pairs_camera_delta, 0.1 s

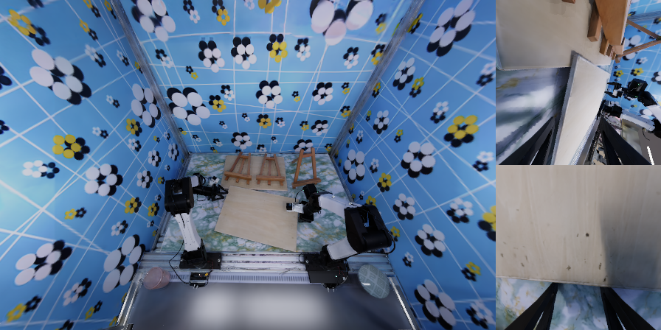R 308 298 897, -17 61 78, 20 -75 63, 60. L -149 187 960, 86 27 42, 50 -60 -63, 61. Camera 905, -3 -64 -77

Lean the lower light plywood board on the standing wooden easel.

R: position x=-2 y=-6 z=-4 rotation rx=+0.3 ry=-0.7 rz=-0.7 grip=+1 | L: position x=-2 y=-3 z=+1 rotation rx=+0.8 ry=+0.4 rz=+0.0 grip=-1
